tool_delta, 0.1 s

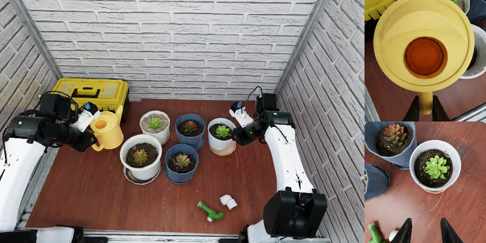R 226 677 462, -25 88 41, 87 2 49, 39. L -309 621 403, 22 87 44, 89 1 -46, 15. Camera 896, 1 79 62, 100 -1 0

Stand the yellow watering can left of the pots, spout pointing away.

R500500500500500500501 L495471536508500486485
